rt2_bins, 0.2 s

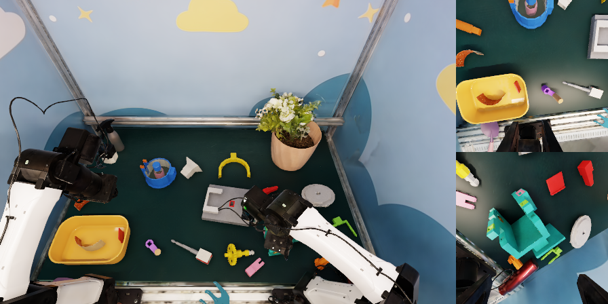R 168 -236 186, 29 -29 -91, 87 -32 37, 93. L 225 267 297, 31 -4 -95, -14 -99 0, 25. Camera -117 -63 898, 63 0 -77, 0 -100 0

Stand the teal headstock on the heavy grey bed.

0 130 131 117 115 144 143 10 128 128 128 128 128 128 187
